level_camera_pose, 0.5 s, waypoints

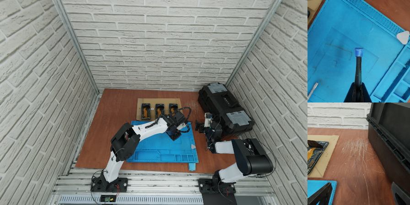R 370 806 502, 2 37 93, 100 -6 0, 94. L 153 811 397, 31 94 17, 55 -3 -84, 9. Camera 894, 1 77 64, 100 -2 0
R593701376502537593600494500094 L538703349531594517555497416009

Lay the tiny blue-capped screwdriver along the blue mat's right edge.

L544707352516594531589500453000
